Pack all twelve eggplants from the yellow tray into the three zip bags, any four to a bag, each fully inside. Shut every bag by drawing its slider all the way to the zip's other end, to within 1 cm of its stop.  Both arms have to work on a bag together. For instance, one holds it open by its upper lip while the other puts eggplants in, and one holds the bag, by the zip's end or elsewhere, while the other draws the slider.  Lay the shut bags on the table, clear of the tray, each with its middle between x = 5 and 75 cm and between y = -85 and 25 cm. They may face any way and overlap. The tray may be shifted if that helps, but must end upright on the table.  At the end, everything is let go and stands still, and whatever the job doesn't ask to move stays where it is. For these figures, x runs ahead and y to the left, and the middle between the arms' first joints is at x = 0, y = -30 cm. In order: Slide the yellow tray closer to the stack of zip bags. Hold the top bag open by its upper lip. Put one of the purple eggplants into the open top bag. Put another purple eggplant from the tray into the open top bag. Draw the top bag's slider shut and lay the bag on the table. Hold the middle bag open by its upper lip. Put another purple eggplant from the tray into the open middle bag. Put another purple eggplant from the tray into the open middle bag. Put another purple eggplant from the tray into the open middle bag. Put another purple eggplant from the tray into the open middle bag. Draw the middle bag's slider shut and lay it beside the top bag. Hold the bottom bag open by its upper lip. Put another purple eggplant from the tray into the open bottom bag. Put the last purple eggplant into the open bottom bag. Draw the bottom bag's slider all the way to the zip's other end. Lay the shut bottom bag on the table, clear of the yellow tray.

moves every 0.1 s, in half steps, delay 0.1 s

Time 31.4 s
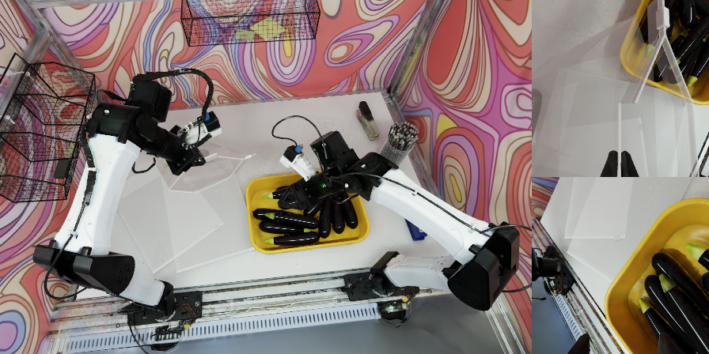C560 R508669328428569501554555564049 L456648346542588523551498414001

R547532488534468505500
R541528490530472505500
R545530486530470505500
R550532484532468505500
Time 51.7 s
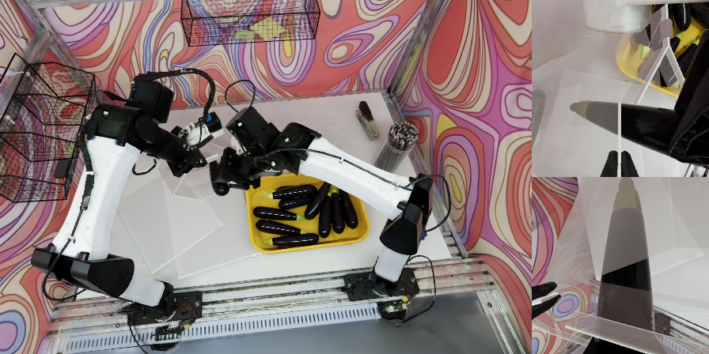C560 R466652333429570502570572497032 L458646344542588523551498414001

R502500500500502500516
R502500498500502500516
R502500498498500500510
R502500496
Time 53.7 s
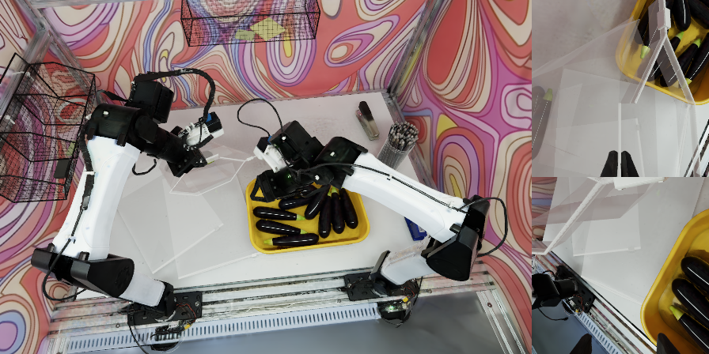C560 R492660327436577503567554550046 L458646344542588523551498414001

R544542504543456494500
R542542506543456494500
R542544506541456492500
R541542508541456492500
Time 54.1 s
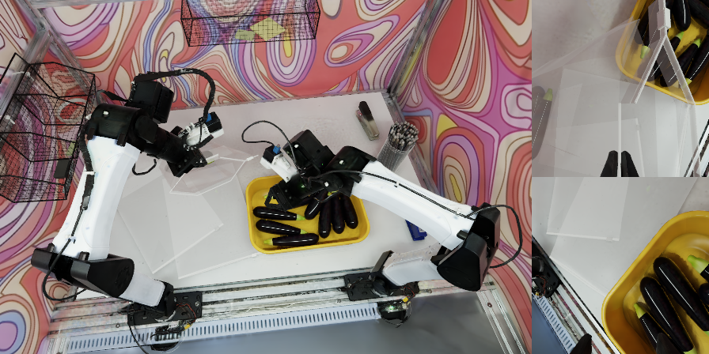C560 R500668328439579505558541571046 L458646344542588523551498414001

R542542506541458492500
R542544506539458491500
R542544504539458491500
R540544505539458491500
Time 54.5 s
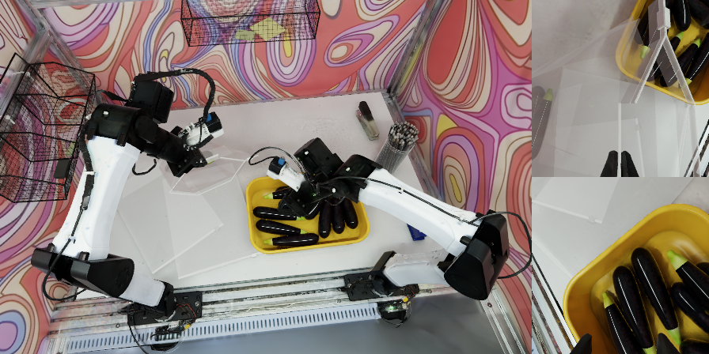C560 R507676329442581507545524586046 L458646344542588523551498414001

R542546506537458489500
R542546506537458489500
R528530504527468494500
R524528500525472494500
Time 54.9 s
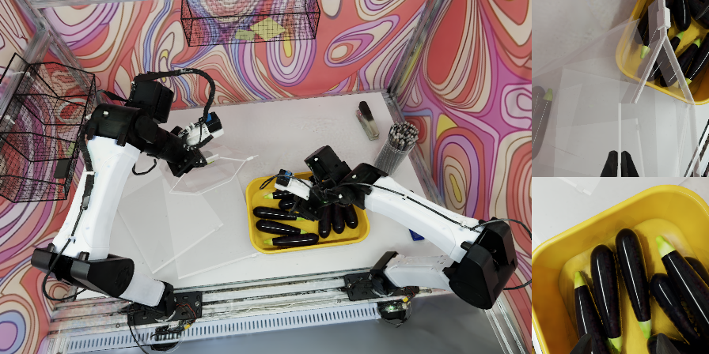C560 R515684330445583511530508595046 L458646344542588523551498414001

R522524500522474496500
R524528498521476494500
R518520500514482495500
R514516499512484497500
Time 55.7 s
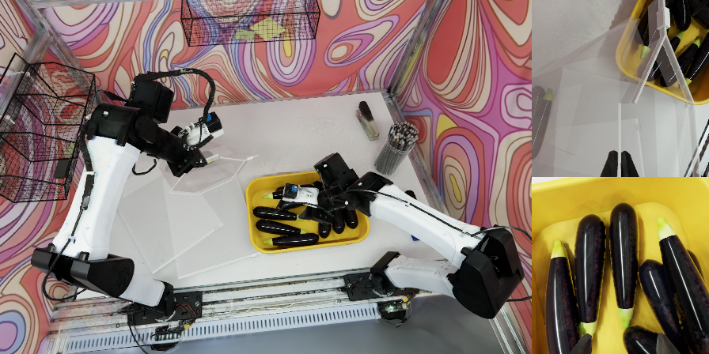C560 R521690331447584514514492599046 L458646344542588523551498414001

R515516493506488497500
R513514493504490498500
R509512493502492498500
R505508492
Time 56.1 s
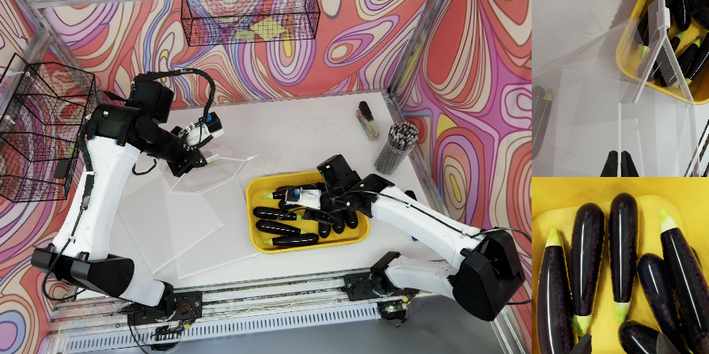C560 R523692332448584515510488599046 L458646344542588523551498414001

R501504490
R501504490
R501504490
R501506490
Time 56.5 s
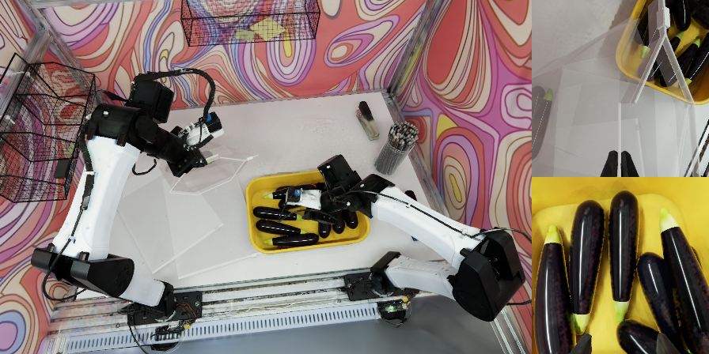C560 R523692332448584515509487599046 L458646344542588523551498414001

R501504490
R501504492
R501500494
R500500496
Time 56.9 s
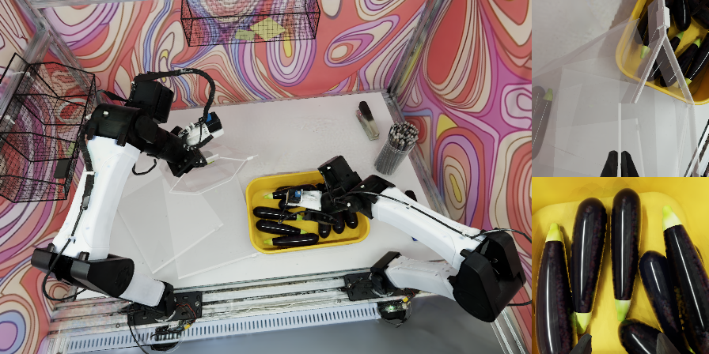C560 R523693331448584515508487599046 L458646344542588523551498414001

R498500496
R498502496
R500502496
hold
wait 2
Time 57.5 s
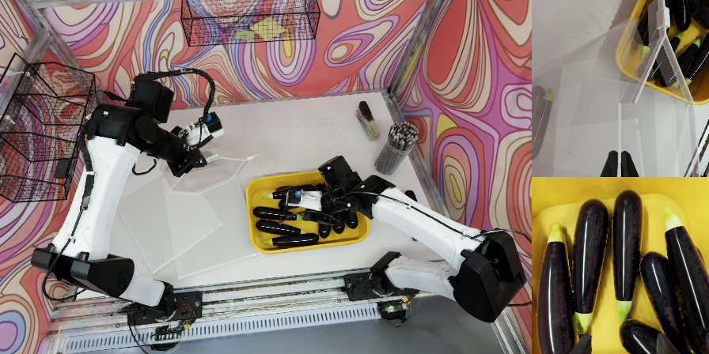C560 R523693331448584515508488599046 L458646344542588523551498414001

hold
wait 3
R483514513505502512488 L500498498
R468526525512504525488 L500496496
R461550529512506527493 L501492494
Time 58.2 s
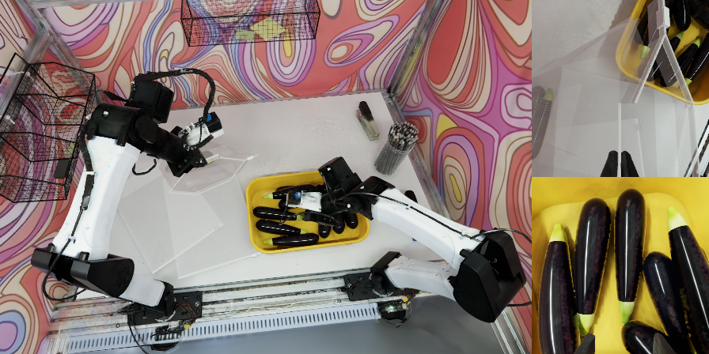C560 R523695330447583514507488599038 L458646344542588523551498414001

R459550535510508527500 L503490494
R463530535510508523500 L503490494
R463520533508508519500 L501490494
R463514531509506515500 L501494494
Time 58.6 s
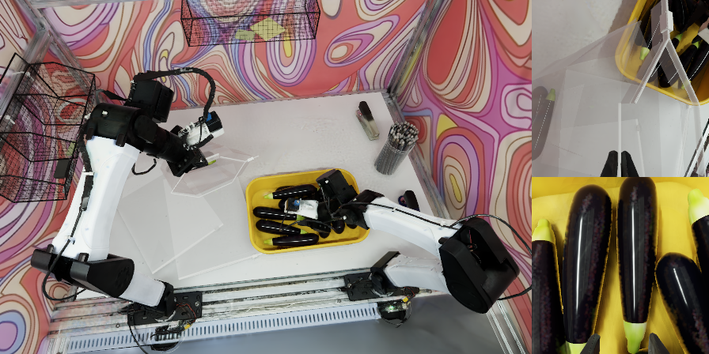C560 R520706331441579515510488599035 L458645344542588524550499414001

R466522525505506508500 L501494494
R474516518503504506500 L501496494
R477512514504504504500 L501496494
R481510514504504504500 L500496496
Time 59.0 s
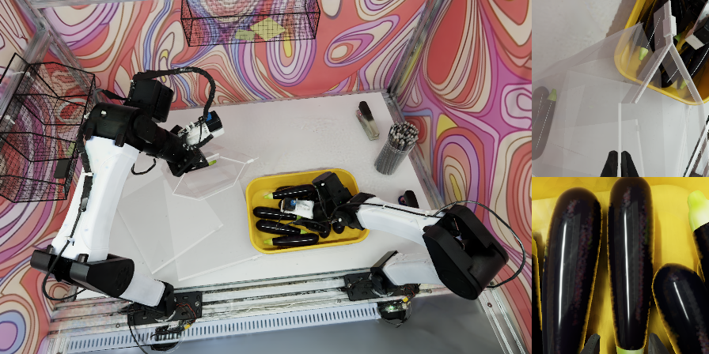C560 R517710333439577517511488599035 L458644343542588523550499413001

R483516511 L500494496
R485518509 L498494496
R485516509500504500500 L498496496
R485516511 L498498496
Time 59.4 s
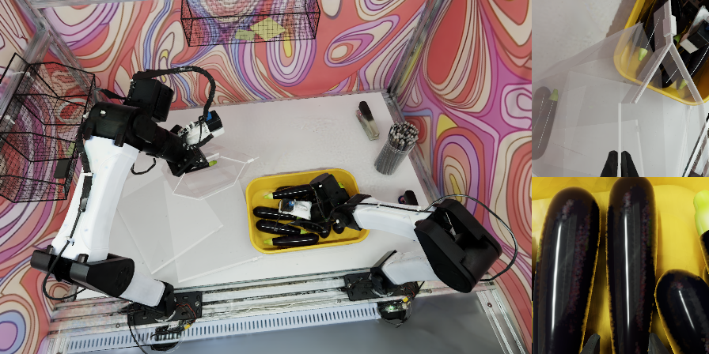C560 R515712333438577516511488599035 L459644343542588523550499413001

R487518511 L498496498
R491514509 L500496498
R495510508 L500498498
R497510506498506498500
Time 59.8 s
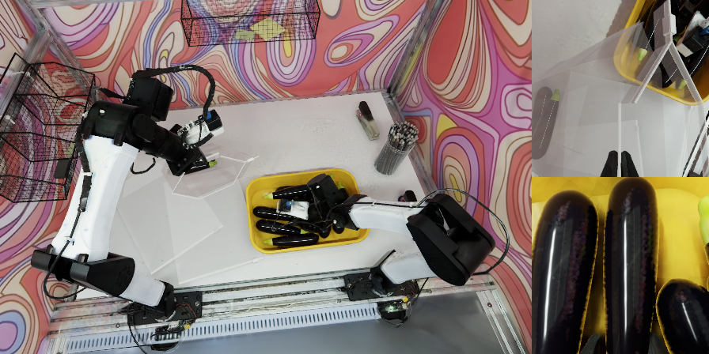C560 R514713334437576517511487599035 L459643343542588523550499414001

R498510504
R498508504
R500508504
R500508504
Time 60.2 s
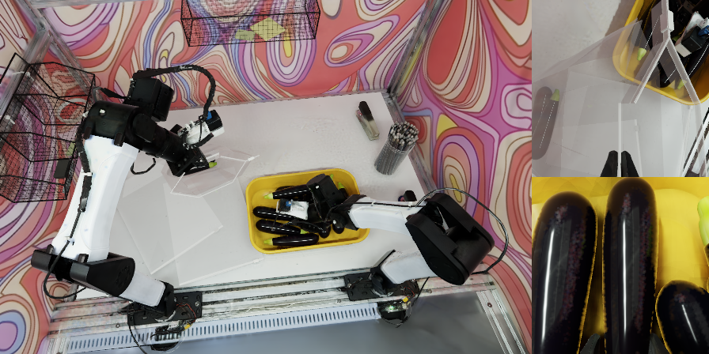C560 R513713334437576517511488599035 L459643343542588523551498414001

R502506504
R502504502
hold
hold
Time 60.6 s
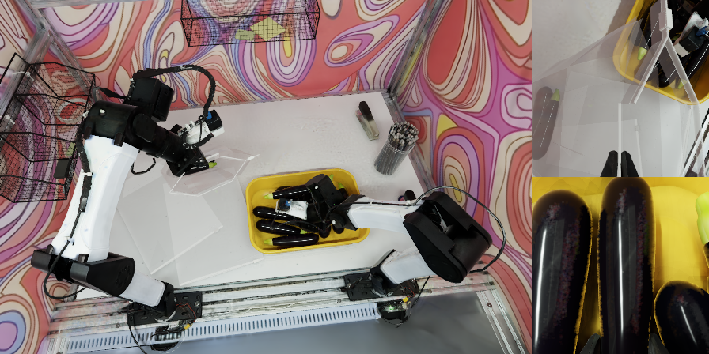C560 R513714335438576518513488598035 L459643343542588523551498414001

hold
hold
R502502498500500498475
R502502500500500498475
R503504494498498498487
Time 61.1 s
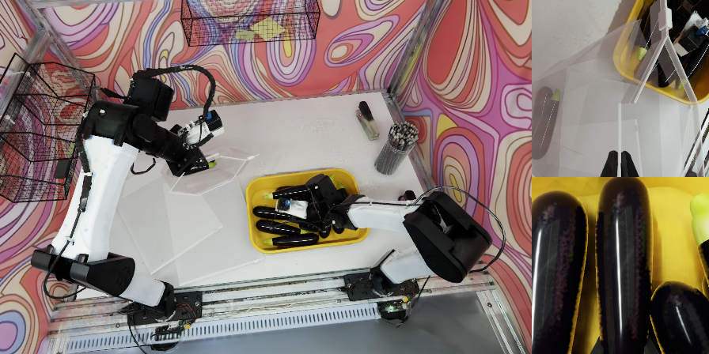C560 R513714335438576519514487598023 L459643343542588523551498414001

R501502494498498500490
R501502494498498500490
R501504494498498498490
R501502494
R503502494
R501502494
R503502494
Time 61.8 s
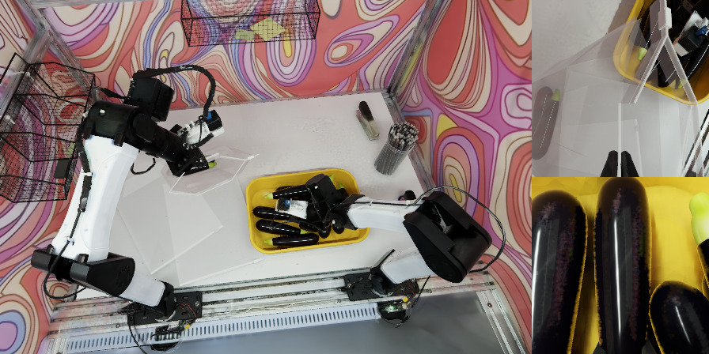C560 R513714335438576519514487598021 L459643343542588523551499414001

R509488485490500495490
R518472475485502491490
R519442472476512494490
R514416473474520500490
R504394482473532510490
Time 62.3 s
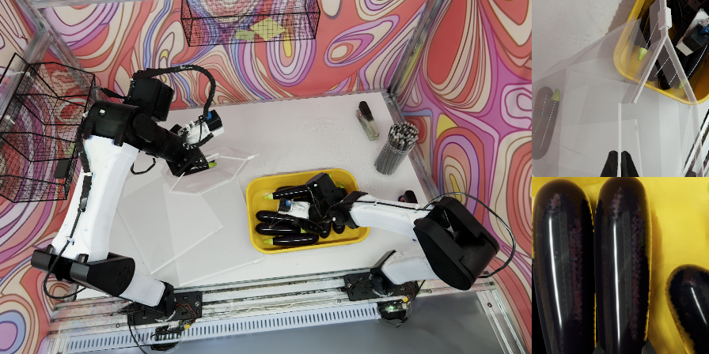C560 R516711331444582512515496599021 L459643343542588523551499414001

R497382484473538514490
R496384478469540515490
R494386471467542515490
R493386469466542517490
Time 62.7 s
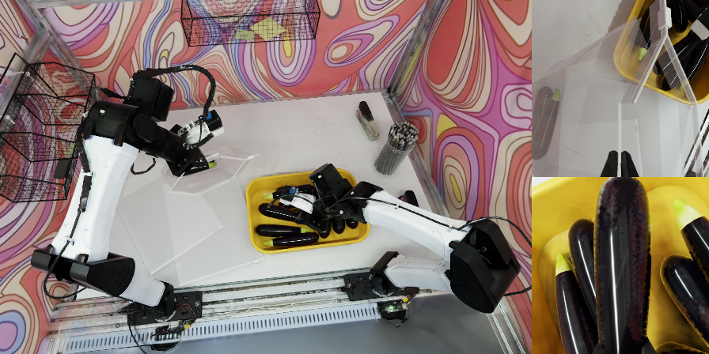C560 R517696327444583509531511594021 L459643343542588523551499414001

R491384467468542519490
R487382469468542519490
R483378470468542519490
R476376472468542521490
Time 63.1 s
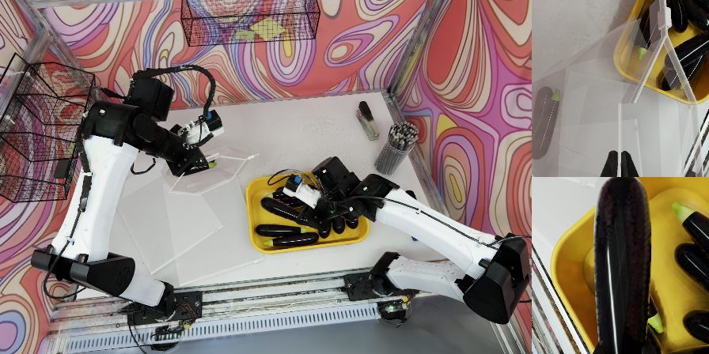C560 R517681320443582505548528583021 L459643343542588523551499414001

R474376472468544521490
R472376473468542521490
R470374475468542521490
R464376481468542521490
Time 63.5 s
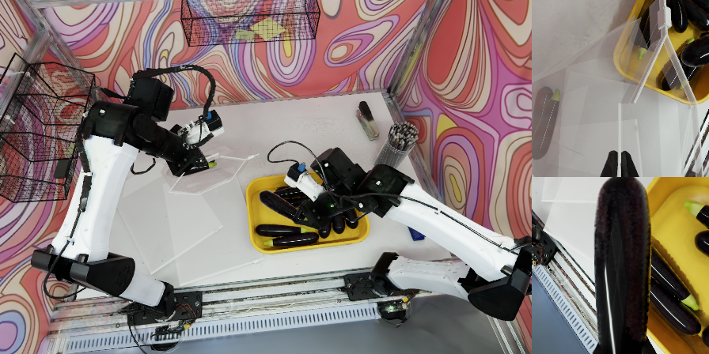C560 R514665314440580502561543567021 L459643343542588523551499414001

R459382482466540519490
R453386486464540519490
R449384487464540519490
R443384491466540519490
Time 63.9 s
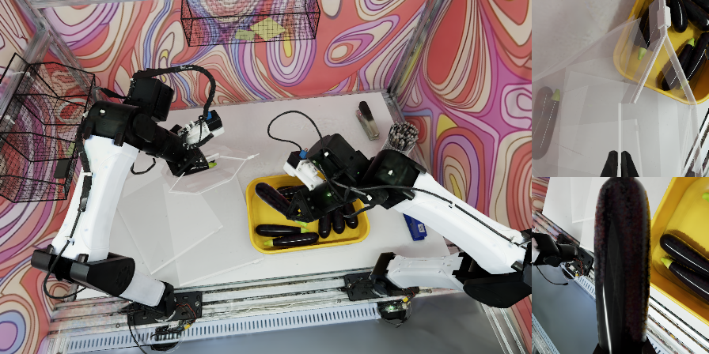C560 R508649310437578499569556546021 L459643343542588523551498414001

R438384493466538519490
R432386500464538519490
R425390505464538521490
R412398514466536523490
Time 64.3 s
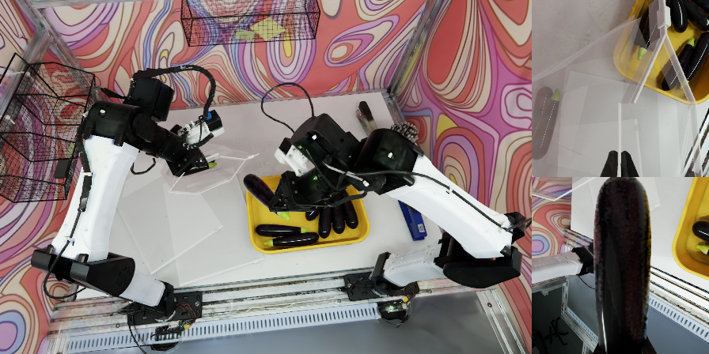C560 R498634308434575495573565523021 L459643343542588523551498414001

R402404520470532525490
R403436532475528528490
R408464540481522528490
R435478534490516525490
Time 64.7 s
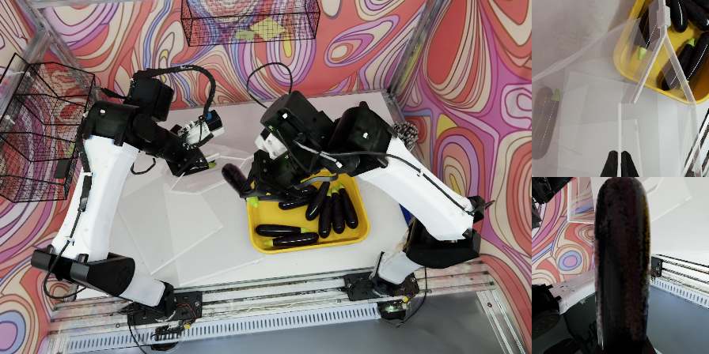C560 R485625310430571493571570501021 L459643343542588523551498414001

R442494539498510526490
R450516544504506524490
R454530548508504523490
R455518554512504525490
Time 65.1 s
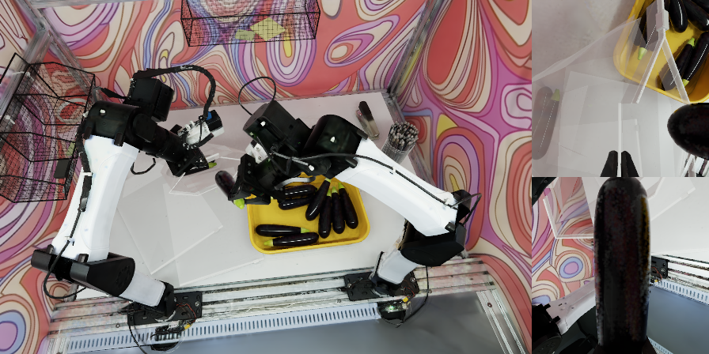C560 R478635313432572490573568492021 L459643343542588523551498414001

R457498560515502529490
R456492562517502532490
R461482551517500530490
R461482551516498525490
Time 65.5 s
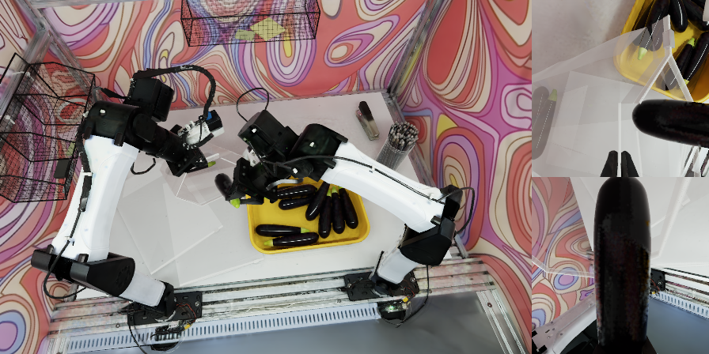C560 R475645318431572490573568489021 L459643343542588523551498414001

R461476553516498523490
R461482557514500521490
R463482555514500519490
R466474547516498521490
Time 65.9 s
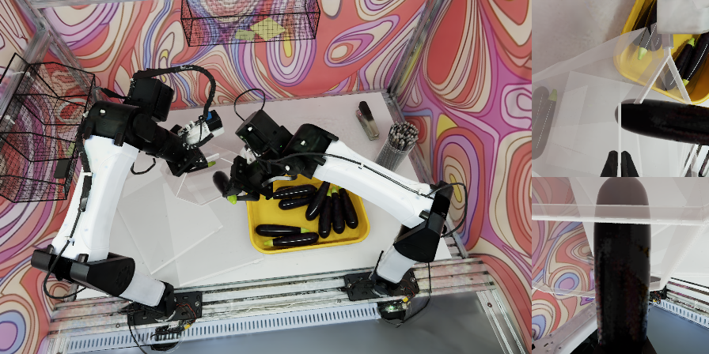C560 R473649322431572490572568489021 L459643343542588523551498414001

R470466544516498523490
R470462544516498523490
R470462544516500521490
R470466544516500521490
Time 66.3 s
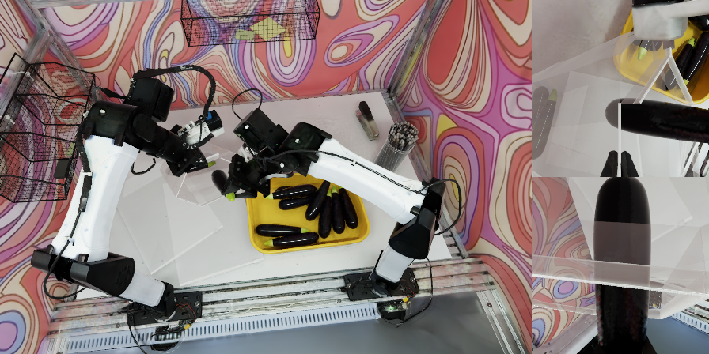C560 R471651325431572490572568489021 L459643343542588523551498414001

R470464542516500521490
R475460538516500521490
R477458534516498521490
R477454532516498521490
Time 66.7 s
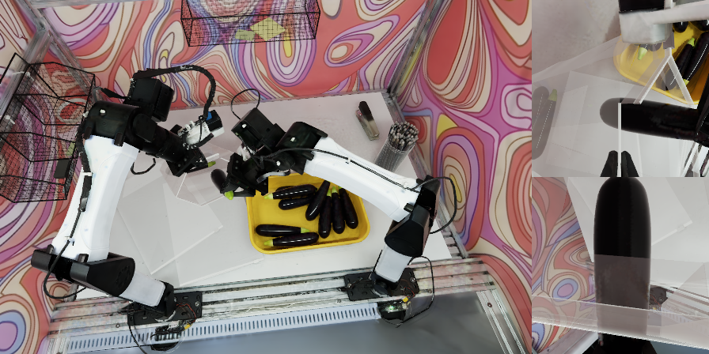C560 R470652326431572490573568488021 L459643343542588523551498414001

R477454532516498521490
R477454530516500521490
R479458530516500521490
R482462526514500519490
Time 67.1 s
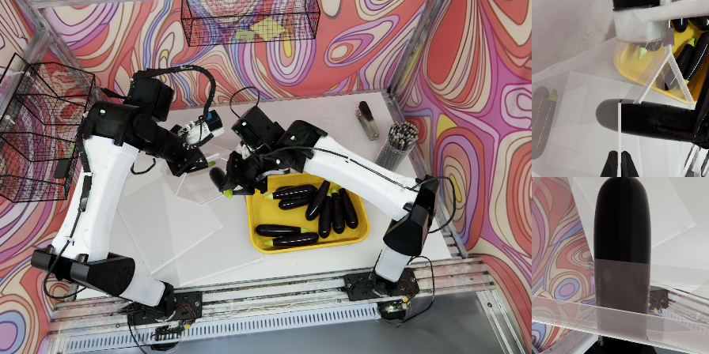C560 R470651327430571491571569490021 L459643343542588523551498414001

R484466519513500515490
R489474511509500513490
R492482503505500508490
R498492500
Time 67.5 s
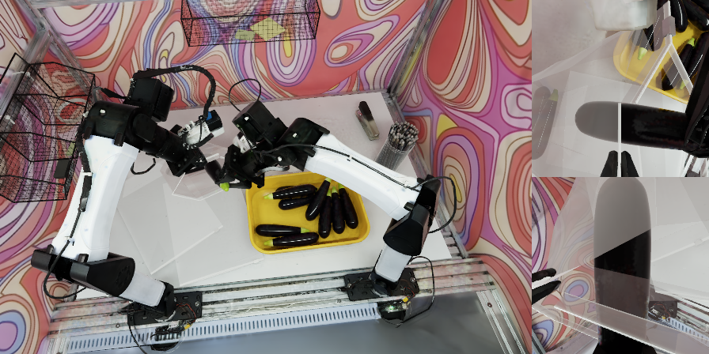C560 R468648330425566494566574493021 L459643343542588523551498414001

R502496498
R504498496
R504500496
R504500496
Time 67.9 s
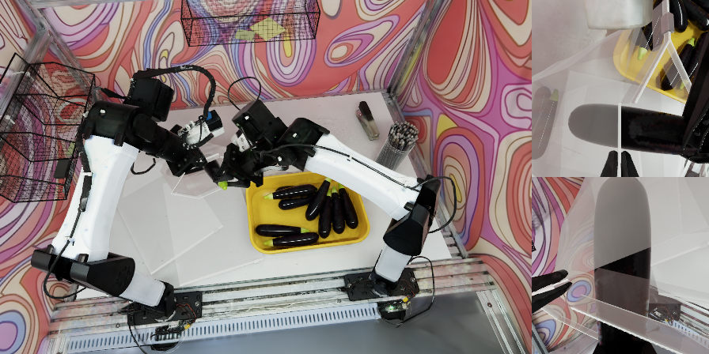C560 R467647331424565495565576494021 L459643343542588523551498414001

R504500496
R504500496
R504500496
R504502496
R504504498
R502504498
R502504500
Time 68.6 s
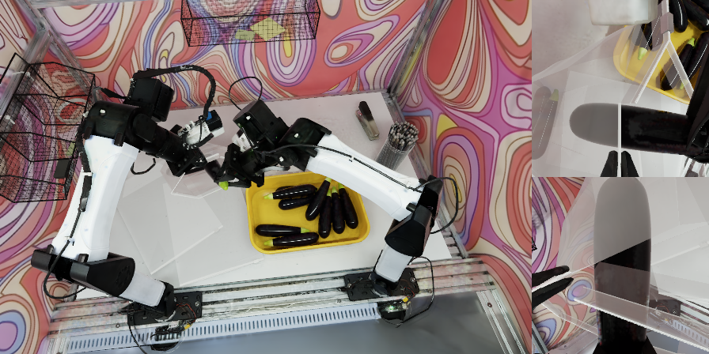C560 R467646330424565495565576494021 L459643343542588523551498414001

hold
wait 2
R500504498498500498530
R500502498498500498530
R500502498498500498520
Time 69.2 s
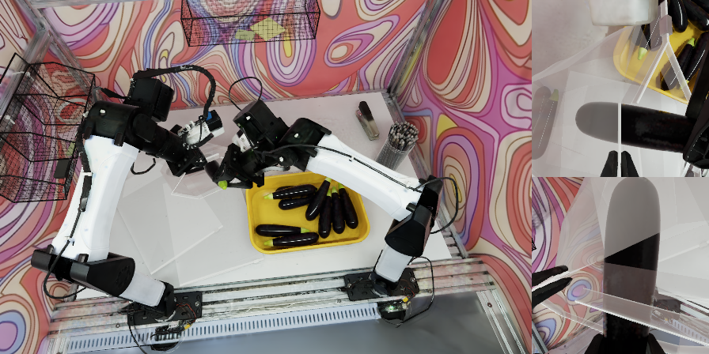C560 R467647330424565495565575494040 L459643343542588523551498414001

hold
hold
hold
R519484488502496500500
